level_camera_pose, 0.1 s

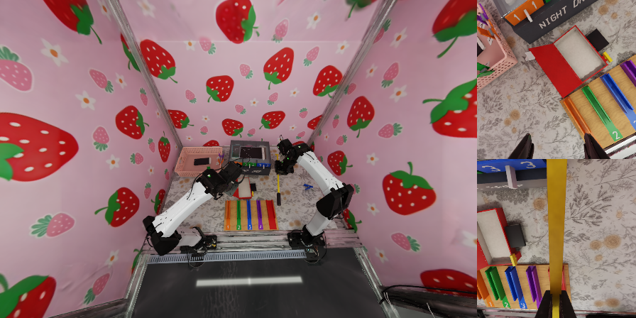R 246 685 450, -13 98 14, 98 14 -11, 9. L -49 626 337, 9 88 47, 83 19 -52, 48. Camera 893, 0 77 63, 100 0 0
R562671362487598514598514489009 L488656334509588547583519448048

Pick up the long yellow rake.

R555670363481597512596521484000 L490656334499582557586530459048
